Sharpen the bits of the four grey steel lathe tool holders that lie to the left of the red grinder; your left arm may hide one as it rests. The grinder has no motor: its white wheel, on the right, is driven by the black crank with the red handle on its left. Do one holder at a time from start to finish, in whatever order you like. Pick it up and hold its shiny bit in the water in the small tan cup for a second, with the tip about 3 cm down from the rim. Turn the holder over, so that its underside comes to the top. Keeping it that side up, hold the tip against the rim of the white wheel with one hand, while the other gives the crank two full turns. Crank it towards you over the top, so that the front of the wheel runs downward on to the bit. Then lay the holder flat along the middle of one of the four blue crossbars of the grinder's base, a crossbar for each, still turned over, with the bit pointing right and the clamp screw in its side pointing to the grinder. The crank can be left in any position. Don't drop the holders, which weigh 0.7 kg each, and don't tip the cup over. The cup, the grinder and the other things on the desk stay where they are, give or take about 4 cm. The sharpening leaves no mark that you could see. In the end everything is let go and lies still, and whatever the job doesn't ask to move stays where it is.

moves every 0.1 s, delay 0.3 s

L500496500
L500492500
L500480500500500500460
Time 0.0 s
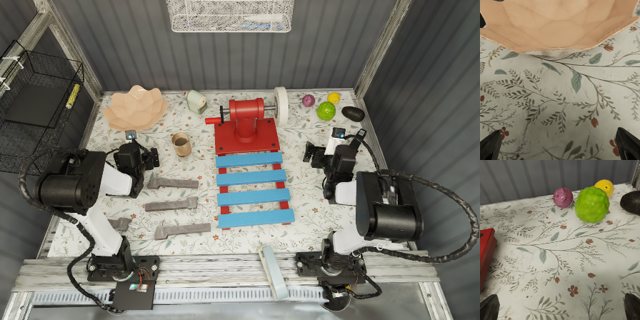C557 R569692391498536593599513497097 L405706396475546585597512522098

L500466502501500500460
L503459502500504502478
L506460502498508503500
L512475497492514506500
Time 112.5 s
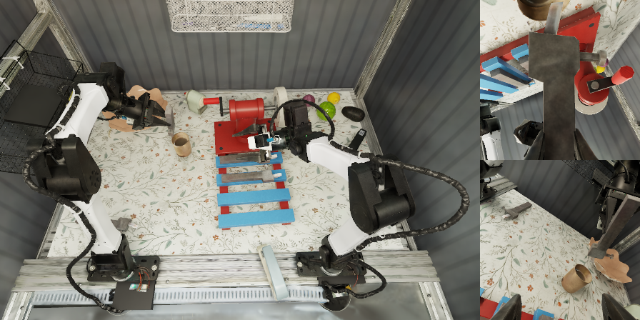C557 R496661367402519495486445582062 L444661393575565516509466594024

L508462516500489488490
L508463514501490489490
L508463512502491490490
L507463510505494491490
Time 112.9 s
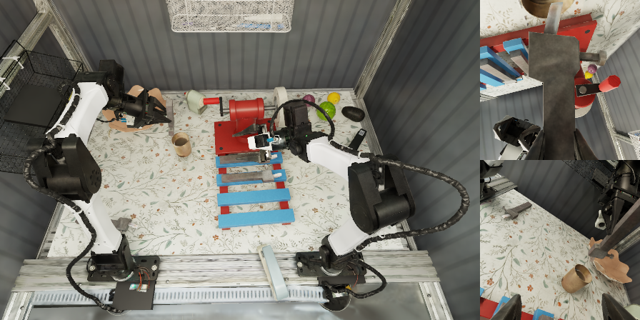C557 R496661367402519495486445582062 L444661396574564519495476597024

L507464509508497492490
L507465507510499493490
L507465507511501494490
L507465506511501494490
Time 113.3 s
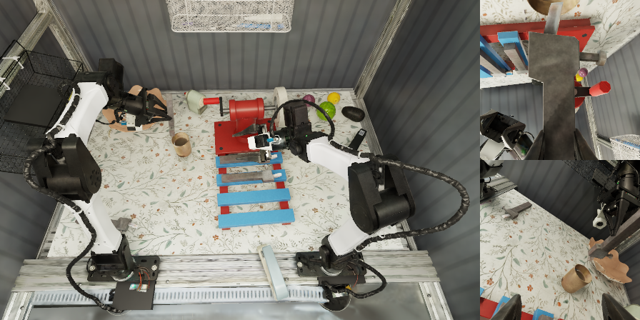C557 R496661367402519495486445582062 L444660397574563521485485598024

L507465506511501494490
L507466506511502494490
L507468504511502495490
L506474501509502495490
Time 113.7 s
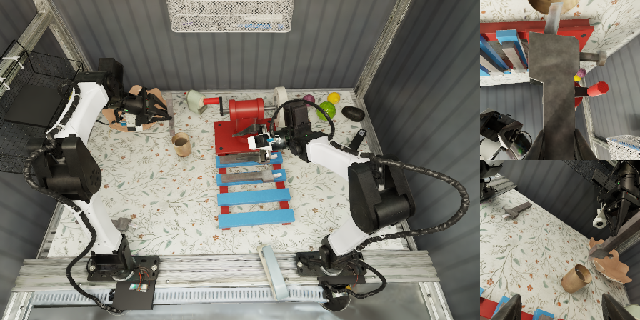C557 R496661367402519495486445582062 L444660398574563522483486598024

L505482497505502496490
L503490497502501498490
L501497499
hold
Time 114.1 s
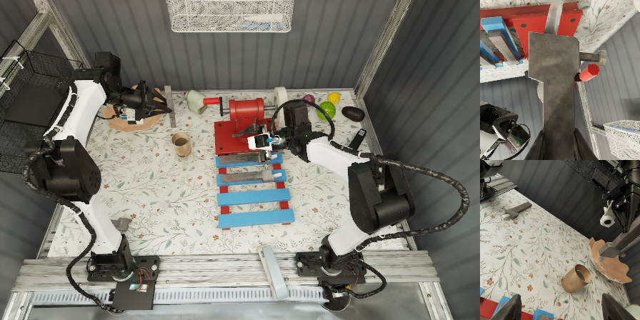C557 R496661367402519495486445582062 L445654400576559526483479596024

L499502500
L499502500
L499505500
L499508500
L499517500
L499526501
L499537500
L499542501
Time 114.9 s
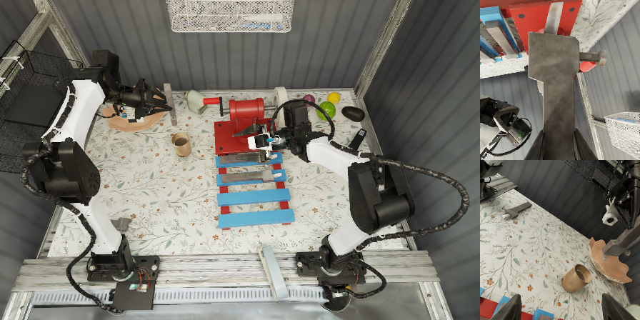C557 R496661367402519495486445582062 L446651399578556527484477596024

L499542502
L499537503
L499528503
L499524503
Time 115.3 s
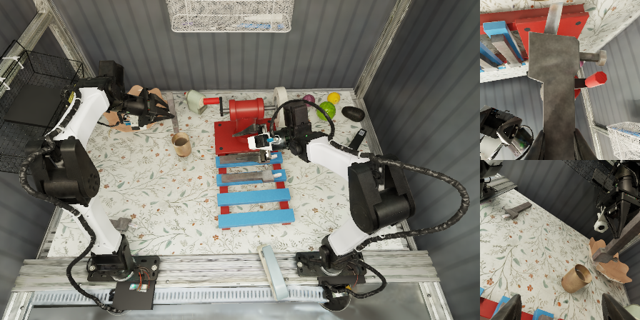C557 R496661367402519495486445582062 L446661399578557525484480597024

L499522502
L499522501
L499522500
L499520500
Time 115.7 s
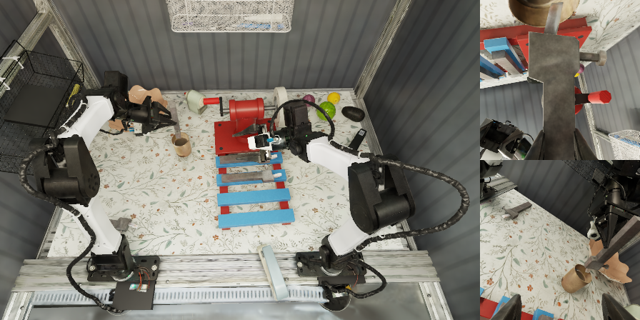C557 R496661367402519495486445582062 L446668399578557526484478596024

L499520500
L499521499
L499523498
L499521498
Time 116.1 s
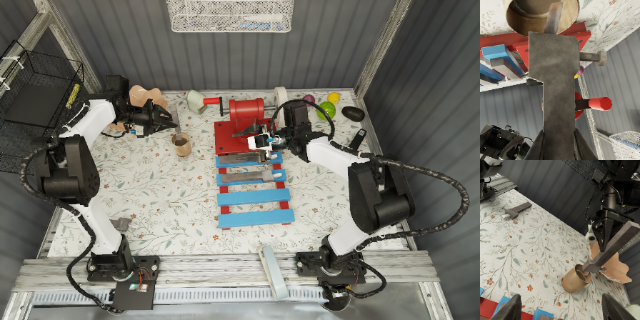C557 R496661367402519495486445582062 L446671400578556527484477596024

L499518499
L499516499
L499516499
L499516498
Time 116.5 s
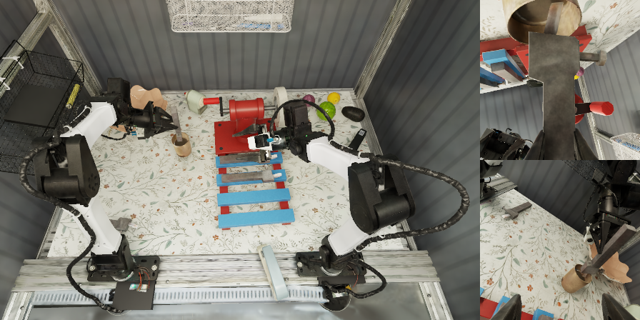C557 R496661367402519495486445582062 L446673400578556527484476596024

L499516498497500501490
L499515498497500501490
L499511499
L499510500
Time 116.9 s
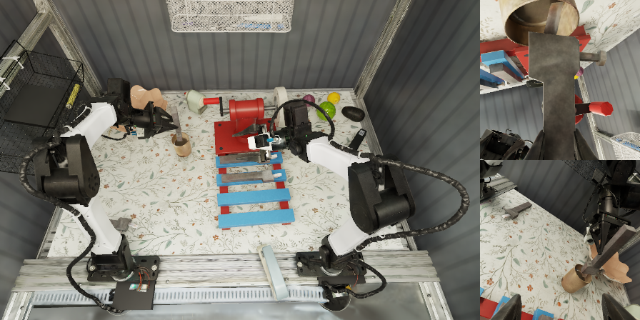C557 R496661367402519495486445582062 L446674400578556528484475596024

L499508501
L499507501
L499506501
L499503501
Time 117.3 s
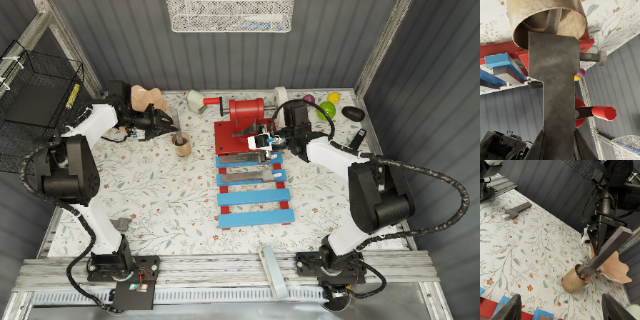C557 R496661367402519495486445582062 L446675399578556527484477596024

hold
hold
hold
L499496500
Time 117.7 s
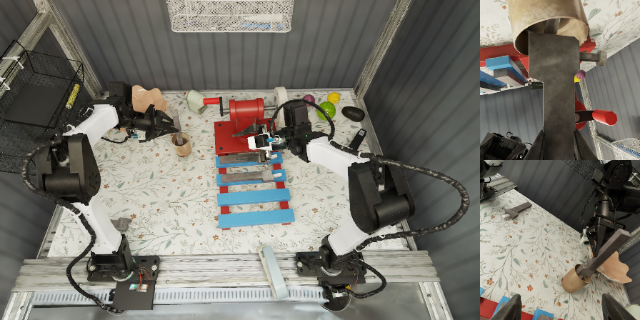C557 R496661367402519495486445582062 L446677399578557526484478596024

L499492500
L499479500
L499466500
R497500502 L500452501
R494500503 L500445501
R493499503 L500455497
R485498508 L501459492
R476497510 L501462488498500499490
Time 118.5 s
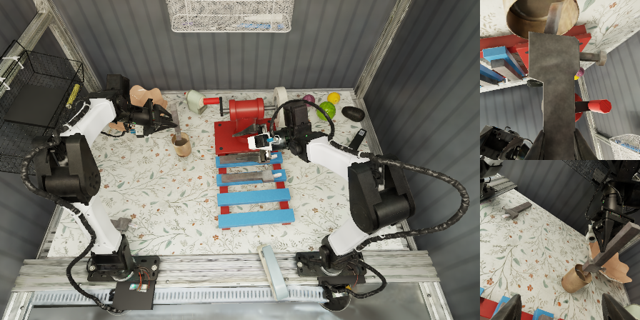C557 R496662367402519495486445582062 L446669400578557527484477596024

R465497515 L506468479504500499490
R461496518500500501500 L510473471511501499490
R462495518 L514481459516501499490
R467494517 L516482457518501499490
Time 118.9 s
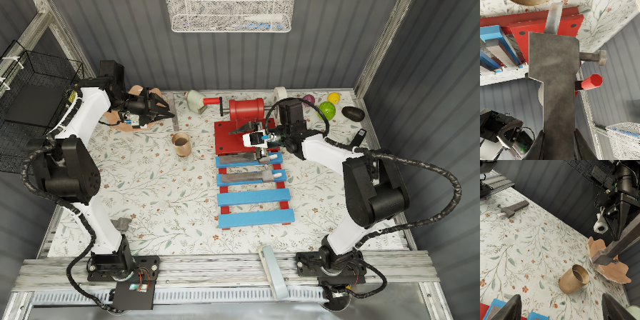C557 R491662370402519495485445582062 L446660401578557527484477596024

R472494514 L515482466521500499490
R481495510 L509481484519499499490
R484496507 L506484492519499499490
R485496505 L504485496518498499490
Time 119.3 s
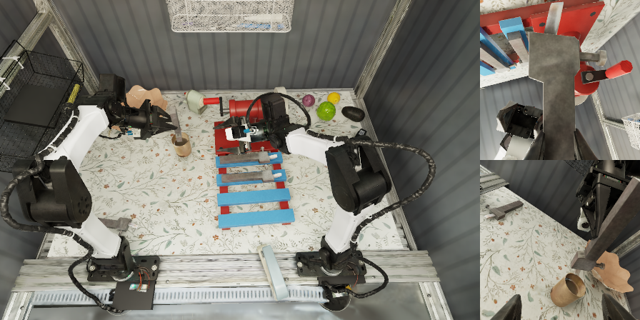C557 R480662375402519494485445582062 L451660386579555529486470594024

R485496505 L504487494517498500490
R486496504 L503484494516498500490
R488497503 L504481497516498500490
R489497503 L503481500515498499490
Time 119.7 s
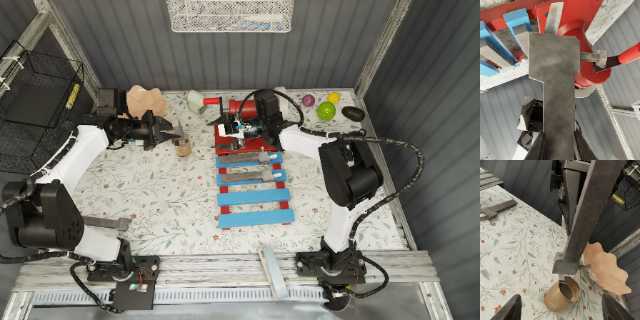C557 R476662378402519495485445582062 L453660380580550533487461591024

R491496502 L501482502514498500490
R491496501 L501483503513498500490
R491496501 L501484502514498500490
R490497501 L501484501514498500490
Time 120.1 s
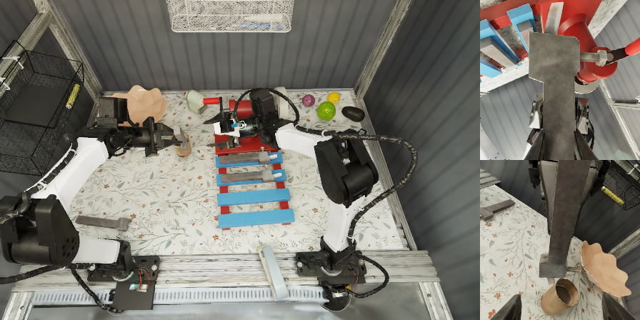C557 R473662379402519496485445582062 L455661376580548535488456589024

R492497501 L500483503513497500490
R494497500 L499481506512497500490
R495496499 L498481509512497500490
R495496499 L498481509511497500490
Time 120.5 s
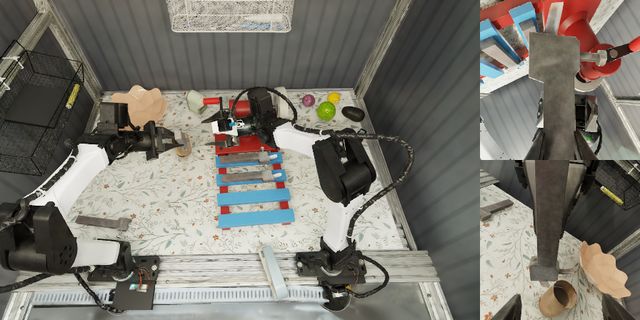C557 R472662380402519496485445582062 L456661373581547536488453587024

R495496499 L498482509511497500490
R496497499 L498482508510497500490
R498498500 L498484508510498500490
L499488507508499500490
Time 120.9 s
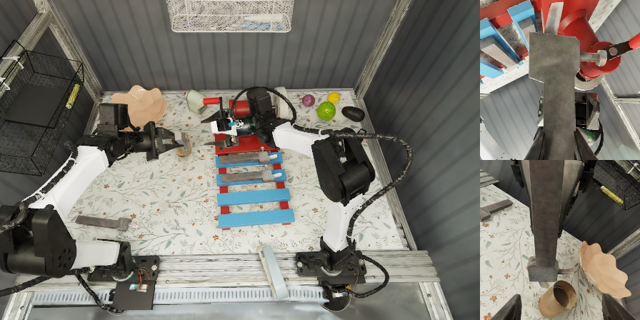C557 R471662380402519496486445582062 L456661373581546537488452587025

L500493506505499500490
L499497504
L499498502
hold
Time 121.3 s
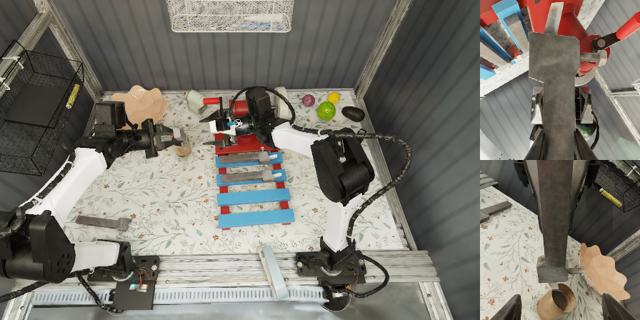C557 R470661380402519496486445582062 L456657374580543542486446583025

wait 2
R497501499
R493501499
R484501497501499501500
R477500496
R482500497
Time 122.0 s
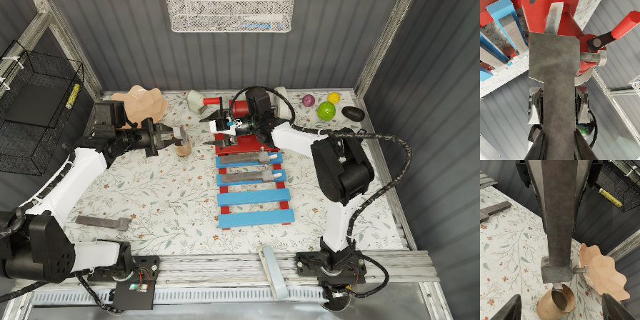C557 R470661380402519496486445582062 L456657375580543543486444582024

R484499498
R486498500
R485498501
R485499499
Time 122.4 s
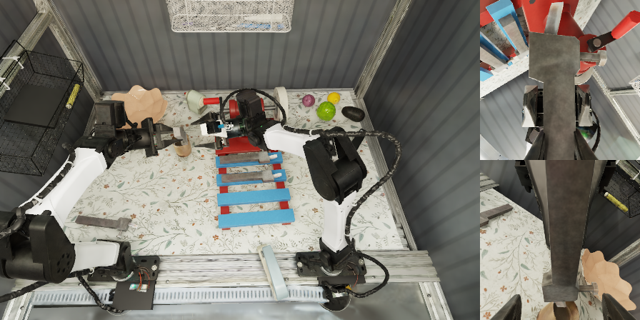C557 R464662378402518494484444582062 L456657375580543543486444582024

R489500500
R492499501
R492499501
R492499500
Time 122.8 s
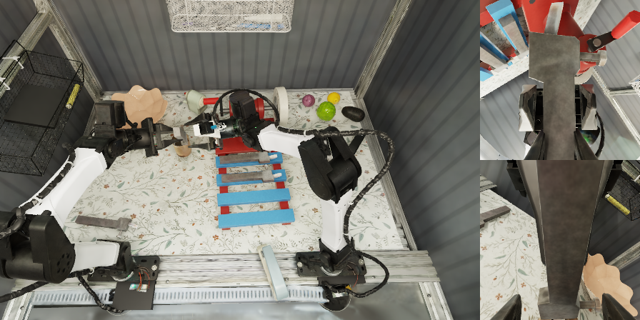C557 R459662378402518494485444581062 L456657375580543543486444582024

R491499499
R493499500
R496498501
R498498501
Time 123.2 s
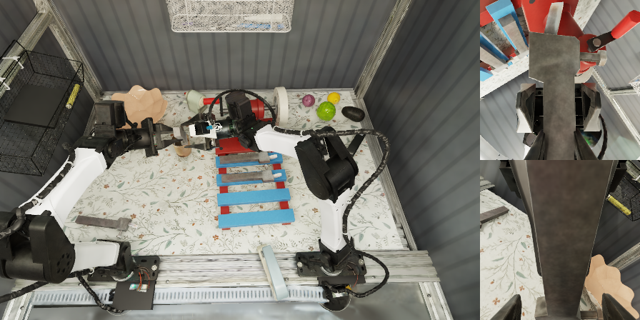C557 R456662378402518494485444582062 L456657375580543543486444582024

R499498501
hold
R499498500500500501460
R499499500500500501460
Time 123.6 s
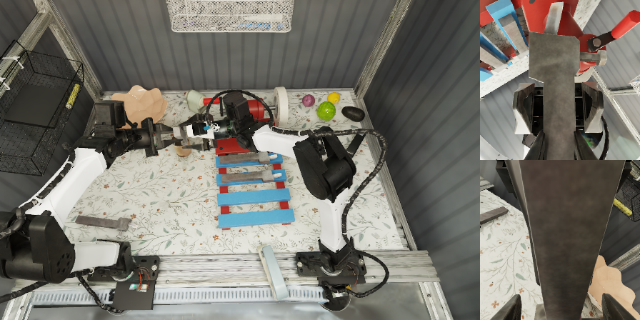C557 R455662378402518495485444582062 L456657375580543543486444582024

R499499500500500501460
R500500500500500500476
R500500500500500500476
R500499500500500500476
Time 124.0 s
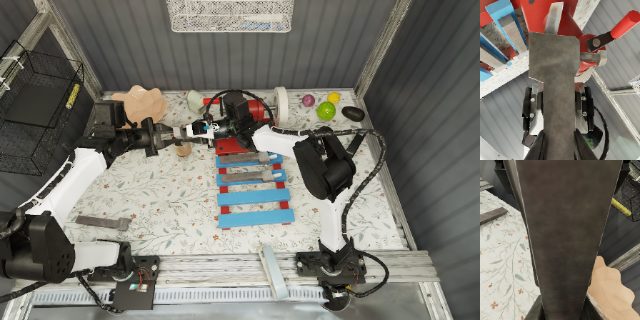C557 R455662378402518495485444582025 L456657375580543543486444582024

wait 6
L501500500500500500540
L501500500500500500540
L500502500499500500534
R500484499504499504490 L498520499492498502500
R500477497507497506490 L497524500491498502500
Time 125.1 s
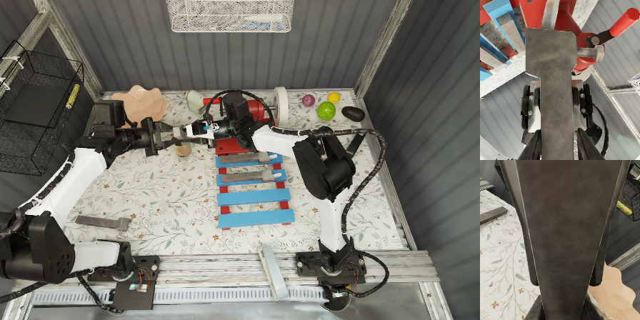C557 R455664378402520495485446583025 L456654375581540544486441579047

R500476497507497507490 L497524500490498502500
R500476497507497507490 L497524500491498502500
R500477497507497506490 L498521499492498502500
R501480496506498505490 L498516497494498502500
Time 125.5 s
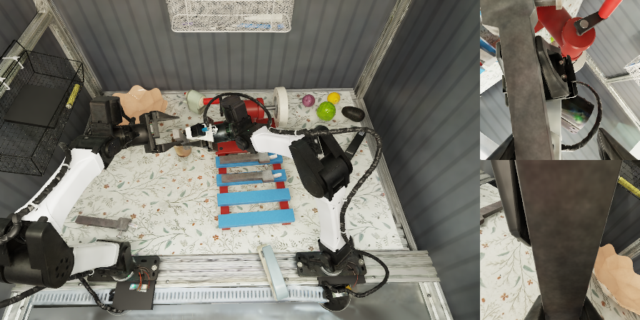C557 R455668379403523496484451586025 L457650375582537544486438577066

R501482497505498504490 L498511498495498502500
R503485497504499503490 L495506499497499501500
R505489497503499501490 L493503499
R511495498504500495490 L488501498501500501500
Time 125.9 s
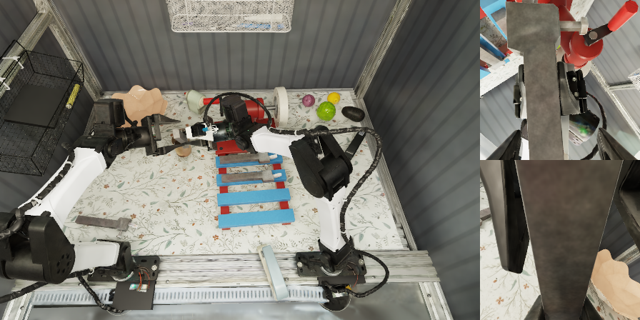C557 R454666378402520495485447584025 L456655375581541543486442581066

R517503498504500488490 L483499497
R524510497505501480490 L484497496508504502500
R531513498505501475490 L489495494513508502500
R538514500507502471490 L496494494519512504500
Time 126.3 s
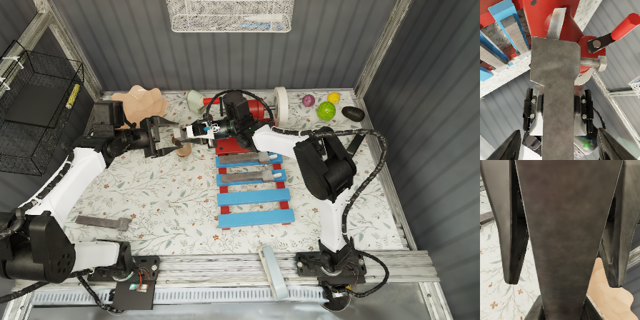C557 R455661376402519494483442580025 L454657375579543543485445582066

R544517498507503469490 L500494494523514505500
R548521494507502467490 L502492495527515506500
R550526490505501465490 L502490497530515506500
R551527489504501464490 L501487498532515507491
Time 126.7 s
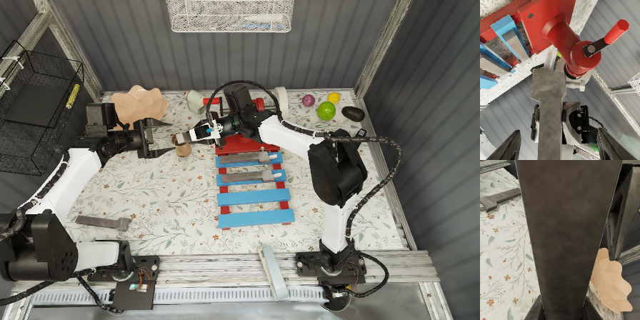C557 R462660375407536495472438574025 L450658375579543544490438578066

R553526488504501464490 L501486499534516507491
R555526488504501465490 L501485499534516507494
R556524488503501465490 L502486499534516507500
R557523490503501465490 L502487499534516507500
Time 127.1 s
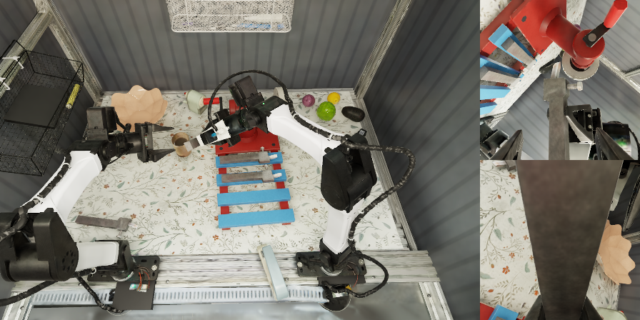C557 R473662374420559502457439566025 L450659374582539542504423564060

R558524492503501464490 L502489499533515507500
R559525494504501464490 L501490500533515507500
R560527495503501463490 L501492500533515507500
R561527496503501463490 L500492501533516507500
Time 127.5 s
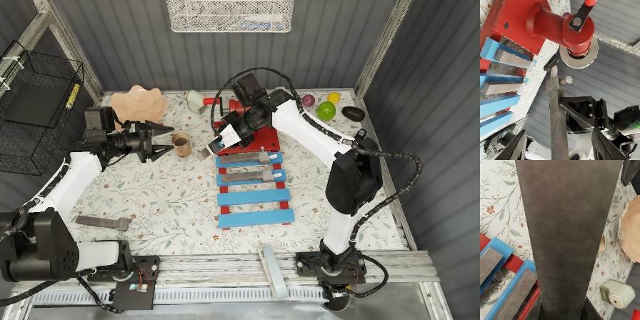C557 R484664373438578510442446561025 L450657374584534541517410541057

R562526497503501463490 L501492500533516507500
R563525497504501462490 L502492504533516507500
R565525496504501461490 L503491507534515507500
R567527495504501460490 L504490516535515507500
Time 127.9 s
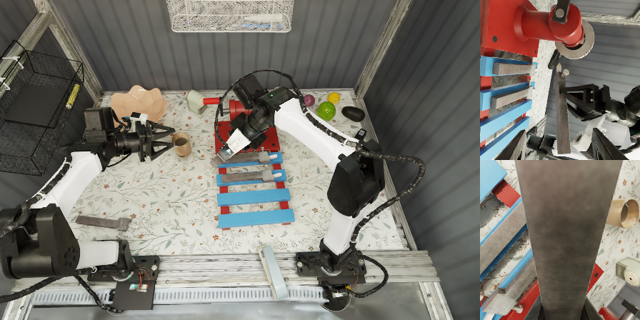C557 R496669374459590518430457556025 L450657374587531539527405515057

R569531493502501458490 L505488523536515507500
R567532492501502457490 L506486529537516507500
R564530491502502456490 L508487531537516507500
R557525490501501458490 L509488531537516507500
